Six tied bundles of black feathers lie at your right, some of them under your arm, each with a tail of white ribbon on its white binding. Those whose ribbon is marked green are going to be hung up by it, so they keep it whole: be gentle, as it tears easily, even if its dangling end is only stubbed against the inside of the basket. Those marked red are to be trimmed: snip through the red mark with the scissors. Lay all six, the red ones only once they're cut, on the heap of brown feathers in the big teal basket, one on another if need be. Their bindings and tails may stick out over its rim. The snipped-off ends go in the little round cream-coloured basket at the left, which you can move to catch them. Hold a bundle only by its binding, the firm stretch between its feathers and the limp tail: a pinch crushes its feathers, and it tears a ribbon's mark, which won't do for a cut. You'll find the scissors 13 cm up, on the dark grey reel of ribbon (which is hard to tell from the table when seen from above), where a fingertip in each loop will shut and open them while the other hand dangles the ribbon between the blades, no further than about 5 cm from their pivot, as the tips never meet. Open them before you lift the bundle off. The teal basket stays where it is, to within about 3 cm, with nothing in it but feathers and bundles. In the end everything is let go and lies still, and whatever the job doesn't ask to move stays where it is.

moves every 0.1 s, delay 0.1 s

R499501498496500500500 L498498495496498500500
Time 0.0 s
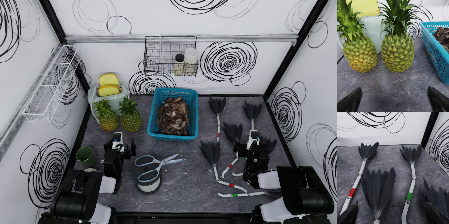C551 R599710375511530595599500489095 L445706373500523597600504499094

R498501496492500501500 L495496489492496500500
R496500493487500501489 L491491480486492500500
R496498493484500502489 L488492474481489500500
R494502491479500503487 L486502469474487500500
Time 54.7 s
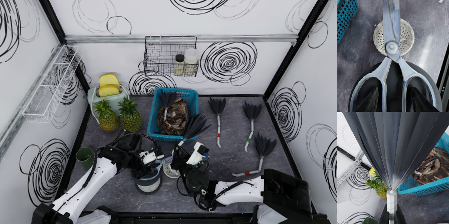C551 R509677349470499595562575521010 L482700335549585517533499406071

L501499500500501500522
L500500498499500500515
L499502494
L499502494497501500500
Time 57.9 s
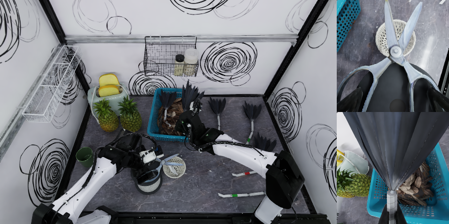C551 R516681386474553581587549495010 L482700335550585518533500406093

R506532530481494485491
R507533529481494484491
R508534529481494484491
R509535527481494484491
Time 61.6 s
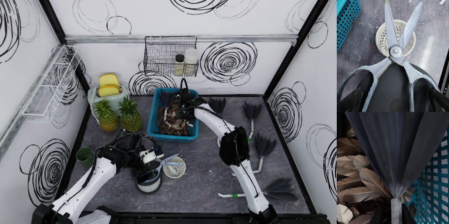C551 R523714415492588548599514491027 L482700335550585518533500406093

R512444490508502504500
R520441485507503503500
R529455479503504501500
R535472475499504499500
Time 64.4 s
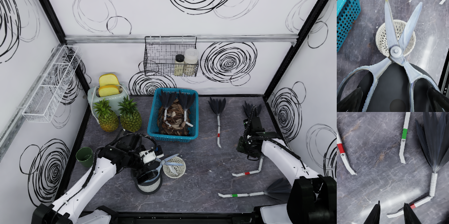C551 R596710357512594533591504458036 L482700335550585518533500406093

R529507470498498499500
R526508471498498498500
R517506478498496498500
R513504482498496499500
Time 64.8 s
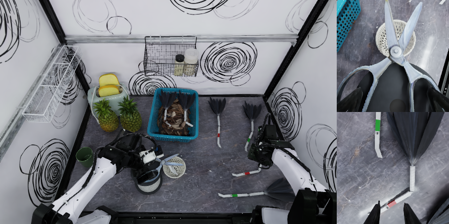C551 R606712348514594531589502454036 L482700335550585518533500406093

R512504484499496499500
R512504483499497499500
R509504484499497499500
R506502487499496499500
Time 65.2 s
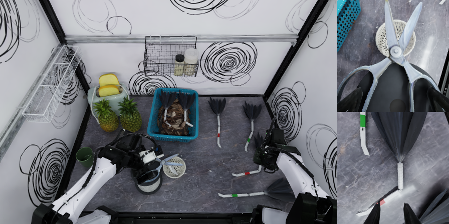C551 R610713345515594530588501453036 L482700335550585518533500406093

R503502490499496500500
R502502490499496500500
R502503490499496500500
R503503489499497500500
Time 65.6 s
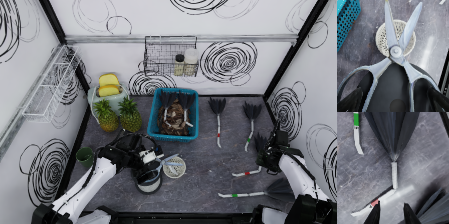C551 R613713343515594530588501453036 L482700335550585518533500406093

R503503489499497500500
R502502491499497500500
R499502492499496500500
R497502494499496500500
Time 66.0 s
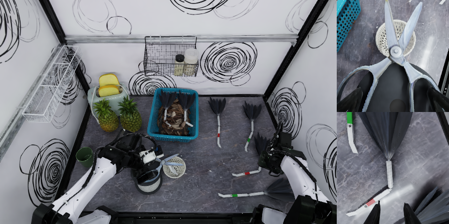C551 R614714342515594529588500453036 L482700335550585518533500406093

R496502494499497500500
R497501494499497500500
R497501494
R497501495
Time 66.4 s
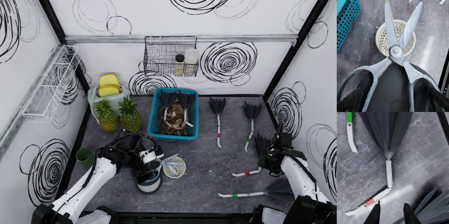C551 R614714341515594530589500454036 L482700335550585518533500406093

R498501496
R498502496
R499501497
R499501498
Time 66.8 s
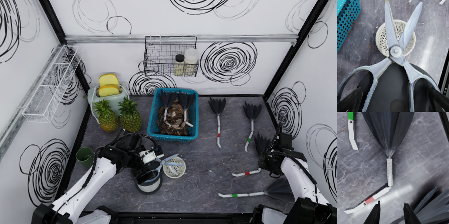C551 R614714340514595529590500456036 L482700335550585518533500406093

hold
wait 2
R501503503
R502507506
R505516513500499500500
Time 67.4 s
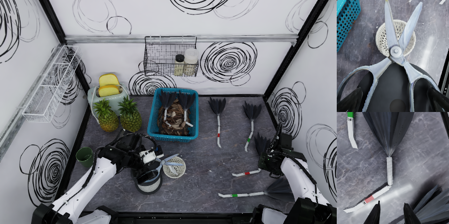C551 R614714340514595529590500456036 L482700335550585518533500406093

R507525521
R508530524501498499500
R508527524503498499500
R508518522504498499500
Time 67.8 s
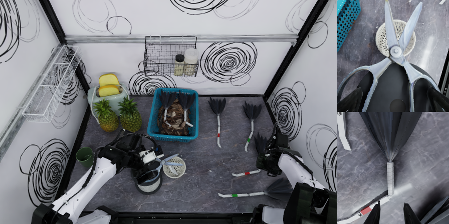C551 R615724343513596525590499457036 L482700335550585518533500406093

R507514520505499499500
R507513517504500499500
R505514514503500499500
R505514511
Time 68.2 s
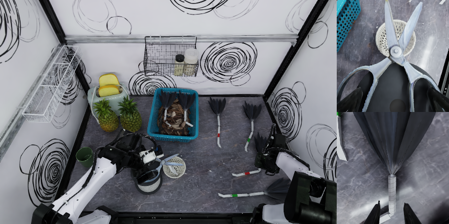C551 R616728347513595528591500458036 L482700335550585518533500406093

R505512510
R504508508
R504508508502500499496
R503509507
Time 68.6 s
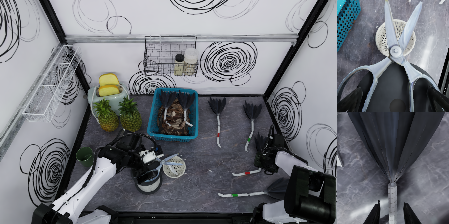C551 R617730349513595529591500458035 L482700335550585518533500406093

R503512506
R503511505
R503507505
R503504504
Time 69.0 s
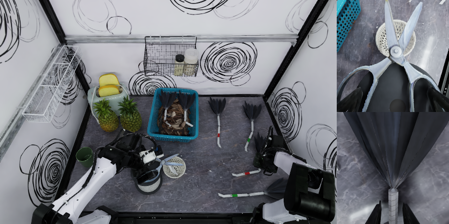C551 R617732350513595529591500458033 L482700335550585518533500406093

R502503504
R502504503
R502504503
R502503502
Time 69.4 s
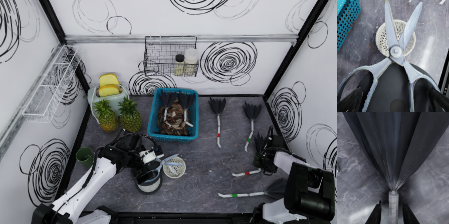C551 R617733350514595530591500458033 L482700335550585518533500406093

R502502501
hold
hold
hold
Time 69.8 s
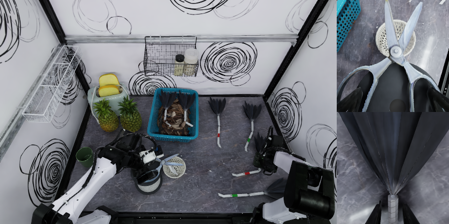C551 R617733351514594530591500458033 L482700335550585518533500406093

hold
R500500499499500500467
R500500500500500500467
R500500500500500500487
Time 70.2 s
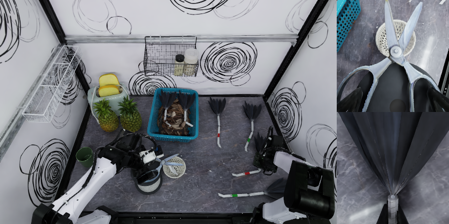C551 R617733351514594530591500458011 L482700335550585518533500406093

R499500500500500500491
R500500500500500500491
R500500500500500500491
R500495505
R501490509
R501474518502500502491
R502459526505500503491
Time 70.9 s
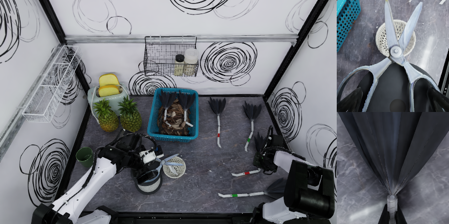C551 R618732352514595529591500458010 L482700335550585518533500406093

R501444522511499507491
R498436511516499511491
R493433499520498514491
R486430498523496515491
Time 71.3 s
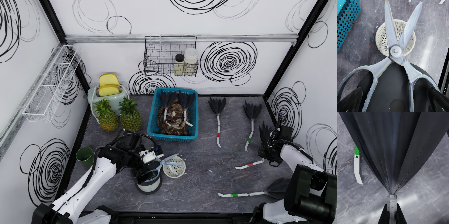C551 R620715357508590543589512457010 L482700335550585518533500406093

R475437501523494515491
R466444502522494515491
R459454502520495514491
R455463500518496514491
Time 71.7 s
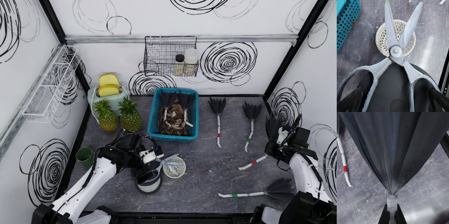C551 R616700357499580560589529464010 L482700335550585518533500406093

R450474498516497513491
R450480499515498513491
R452479501516500512491
R455477503517501512491
